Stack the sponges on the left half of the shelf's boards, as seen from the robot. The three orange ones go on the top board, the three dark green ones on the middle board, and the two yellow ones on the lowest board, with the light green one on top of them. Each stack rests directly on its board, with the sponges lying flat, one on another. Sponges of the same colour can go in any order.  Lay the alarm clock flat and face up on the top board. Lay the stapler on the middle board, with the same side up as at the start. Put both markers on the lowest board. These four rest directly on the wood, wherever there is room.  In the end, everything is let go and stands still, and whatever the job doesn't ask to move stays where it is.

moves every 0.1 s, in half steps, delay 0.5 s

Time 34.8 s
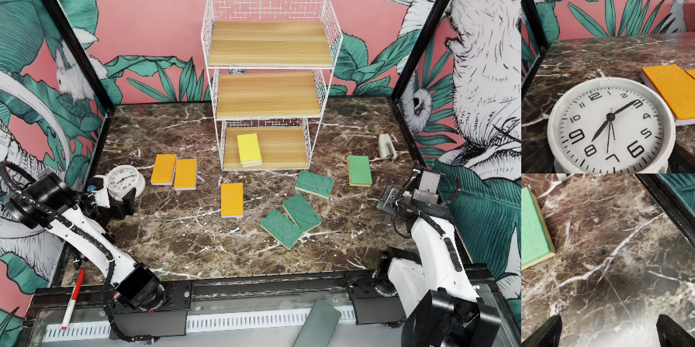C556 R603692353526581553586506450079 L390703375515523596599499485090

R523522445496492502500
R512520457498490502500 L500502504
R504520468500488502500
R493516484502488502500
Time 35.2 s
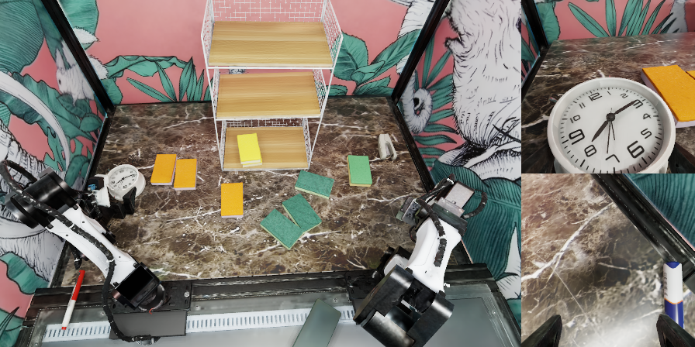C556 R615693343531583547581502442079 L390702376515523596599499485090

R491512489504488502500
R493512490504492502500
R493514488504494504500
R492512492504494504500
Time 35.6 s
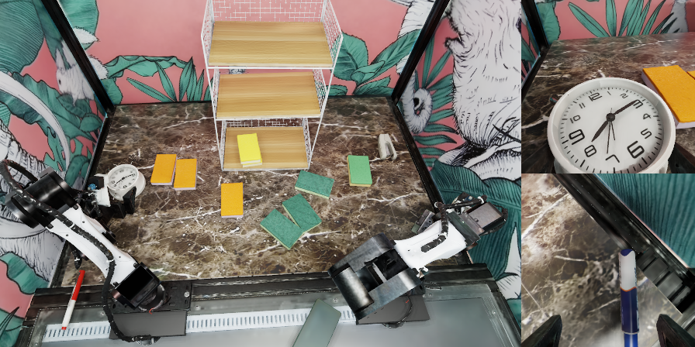C556 R624694333535583542578499437079 L390702376514523596599499485090

R492510496504494502500
R494508496504496502500
R496506496506496500500
R496504496506498500500
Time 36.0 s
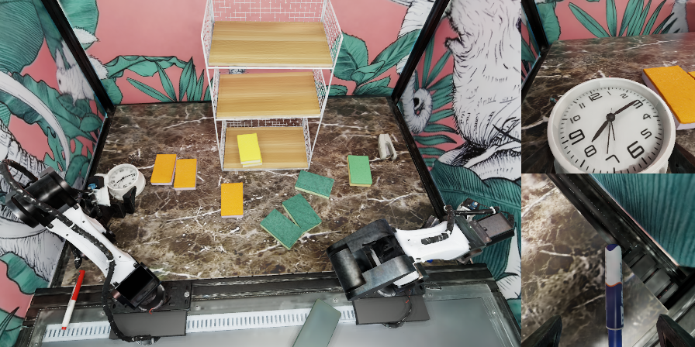C556 R626695330536583542578498438079 L390702376514523596599500485090

R494504502506496500500
R490502507506494502500
R487504509506494502500
R487502509506496502500
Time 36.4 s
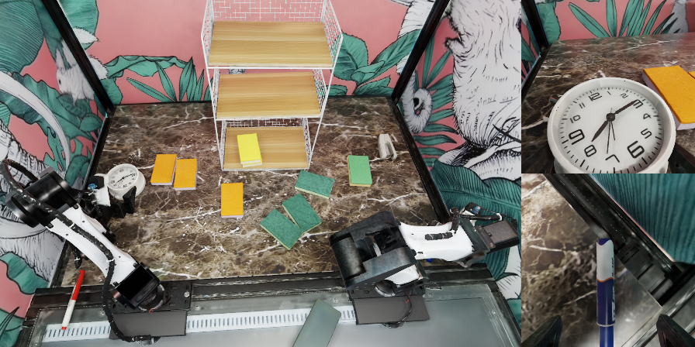C556 R627696327536584541578497438079 L390703377514523596599500485090

R488500507506498502500
R488502507506498502500
R488504507506498504500
R488506503
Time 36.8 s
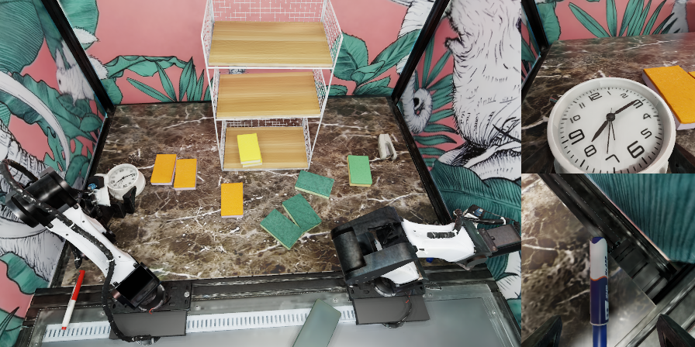C556 R628696326536584541578497438079 L390703377514523596599500485090

R490506501
R490506499
R494504500
R496502500
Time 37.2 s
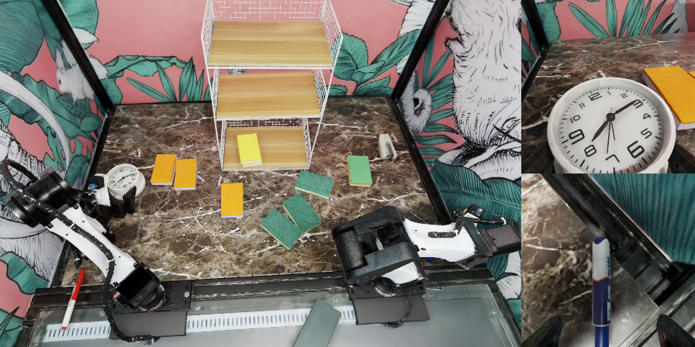C556 R628696327535583543579498438079 L390703377514523596599499485090

hold
hold
hold
hold
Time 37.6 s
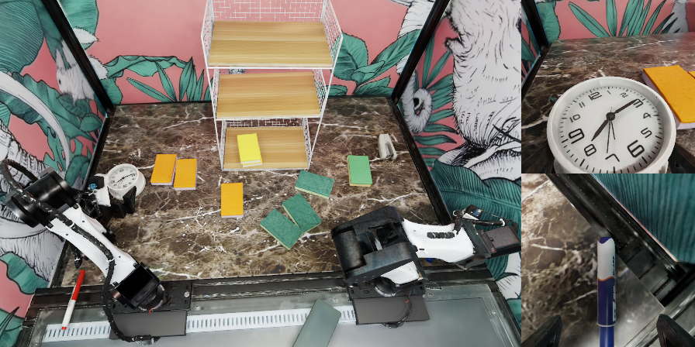C556 R627697327534583544579500439079 L390703377514523596599499485090

L500500500500500500485
L500500500500500500485
L500500500500500500486
L502500500500500500487
L500500500500500500487
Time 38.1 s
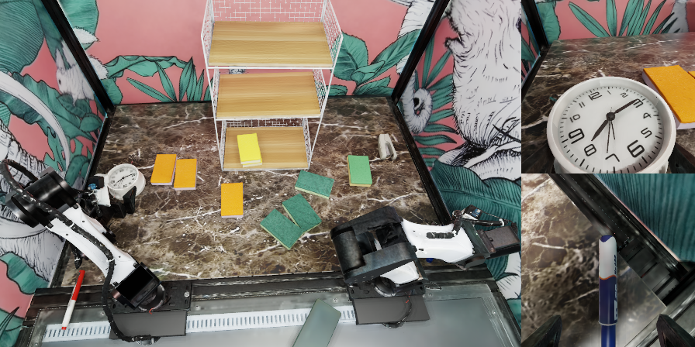C556 R626697327534583544579501439079 L390703377514523596599499485090

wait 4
L500488500
L500476498
L510456497500502500490
L520436497
L540416496504506502490
L554408497504508502490
L568408494502510500490
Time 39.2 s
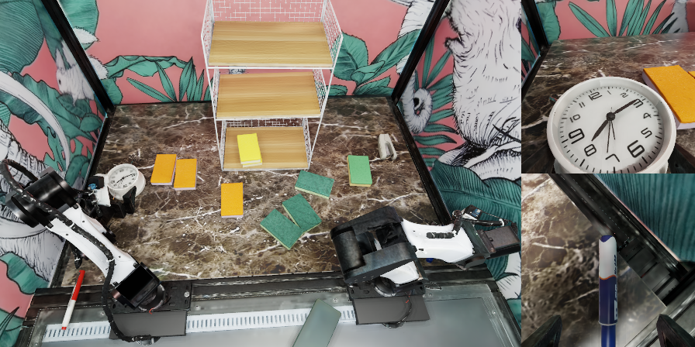C556 R626697327534583544579501439079 L390703376514524596599499485089

L576410494500508498490
L583416493498508498490
L587420491496508496490
L589422489494506494490
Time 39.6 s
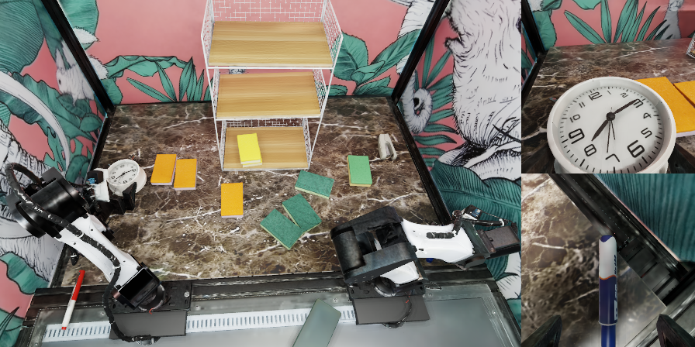C556 R626697327534583544579501439079 L394694376517524596598499483089

L593422489492506492490
L595420489492506492490
L591414493492504494490
L586402497494502496490
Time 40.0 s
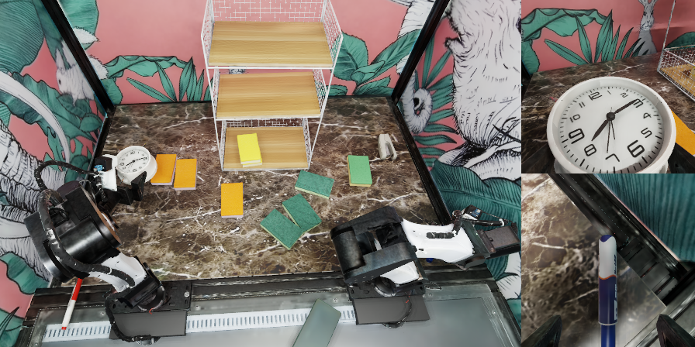C556 R626697327534583544579501439079 L408677376525521595597503474089

L584396499498500498490
L582396499498500498490
L580394500500498498490
L578390502502496498490
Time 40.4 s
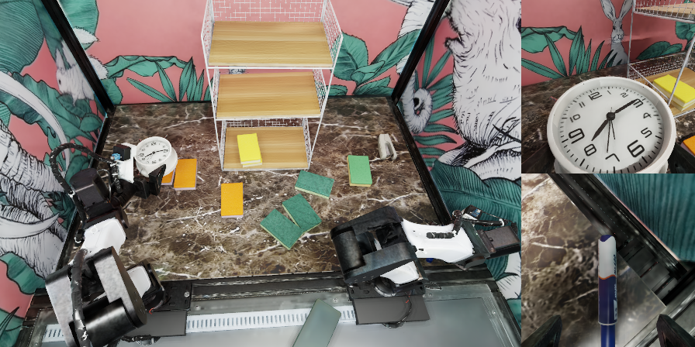C556 R626697327534583544579501438079 L426665374535522591593501464089

L578382502506496498490
L578378506508494496490
L576378508508494496490
L576376510510494495490
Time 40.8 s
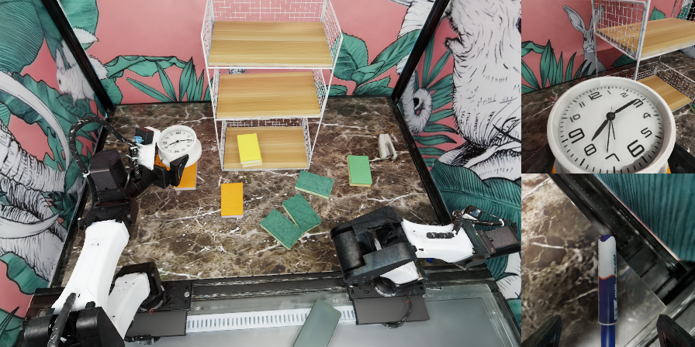C556 R626697327534583544579501438079 L445652372544525586589499455089

L575372512510494495490
L577368514512496493490
L579364514513496491490
L579364514515496491490
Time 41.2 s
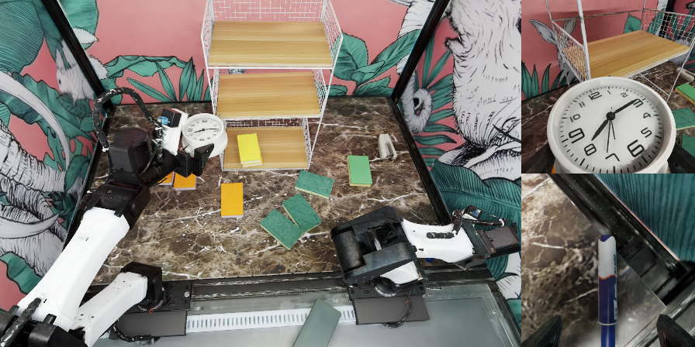C556 R626697327534583544579501438079 L464639371551529581585498447089

L581364515513498491490
L581364517513498489490
L581366519513500489490
L577372518513500489490
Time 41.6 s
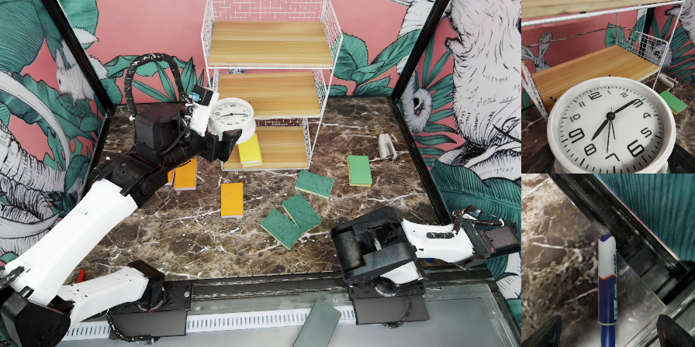C556 R626697327534583544579501438079 L482625372556531577581499441089

L571378518511500489490
L537408512509496488490
L508434506509494488490
L484456501509492490490
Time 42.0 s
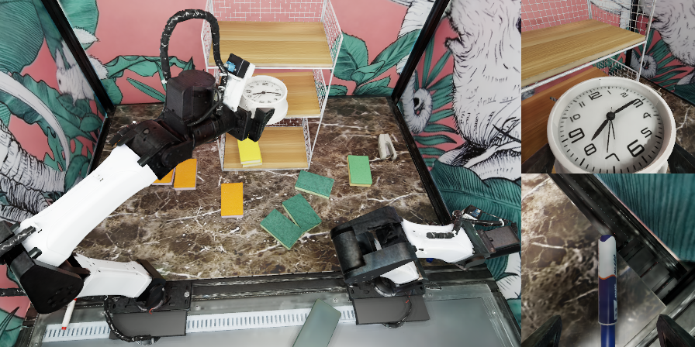C556 R626697327534583544579501438079 L500610373561530573577500436089

L482456503509492488490
L484448503511492487490
L484446503513492487490
L486446503513494487490
